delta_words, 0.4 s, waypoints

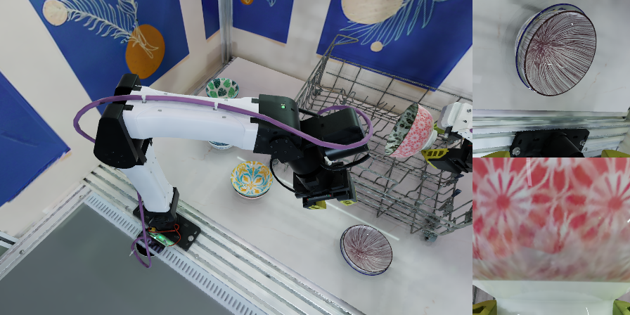R 392 407 323, -43 67 61, 43 -45 78, 45. L 198 483 226, 55 82 -14, 82 -57 -9, 38. Camera 707, -1 82 58, 100 1 0

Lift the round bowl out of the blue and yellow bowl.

R right 48 down 25 near 6 tipnear 8 cw 1 tipright 7 close 45 L right 7 down 27 near 11 tipaway 4 ccw 3 tipleft 15
